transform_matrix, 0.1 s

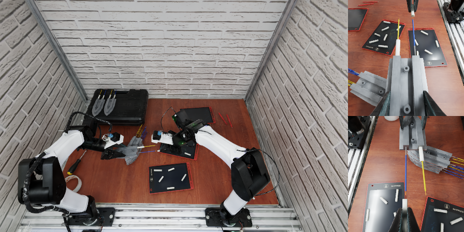R 254 -8 176, -6 69 -72, 100 7 -2, 5. L 256 184 155, 5 -81 -58, -100 -7 1, 42. Camera -134 -58 910, 63 0 -78, 0 -100 1
right matrix: -0.042 0.997 -0.063 0.254 0.718 0.075 0.692 -0.008 0.694 -0.016 -0.719 0.176; gripper: 0.005
left matrix: 0.052 -0.997 0.052 0.256 -0.576 -0.072 -0.814 0.184 0.816 0.012 -0.578 0.155; gripper: 0.042

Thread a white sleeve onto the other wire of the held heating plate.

right matrix: -0.041 0.997 -0.059 0.255 0.716 0.071 0.695 -0.005 0.697 -0.013 -0.717 0.177; gripper: 0.000
left matrix: 0.051 -0.997 0.051 0.256 -0.577 -0.071 -0.814 0.184 0.815 0.012 -0.579 0.155; gripper: 0.000
